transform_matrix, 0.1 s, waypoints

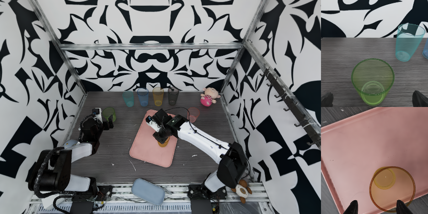R 258 -51 163, 28 28 -92, 79 -61 6, 40. L 405 298 136, 96 -1 -28, -1 -100 0, 89. Camera -121 -47 902, 62 -1 -79, -1 -100 1
right matrix: 0.540 0.793 0.282 0.258 0.746 -0.606 0.276 -0.051 0.389 0.061 -0.919 0.163; gripper: 0.040
left matrix: 0.280 -0.015 0.960 0.405 -0.002 -1.000 -0.015 0.298 0.960 0.002 -0.280 0.136; gripper: 0.089

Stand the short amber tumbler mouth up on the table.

right matrix: 0.554 0.808 0.202 0.242 0.779 -0.588 0.217 -0.061 0.294 0.037 -0.955 0.146
left matrix: 0.274 -0.016 0.962 0.405 -0.004 -1.000 -0.015 0.298 0.962 0.001 -0.274 0.136; gripper: 0.090
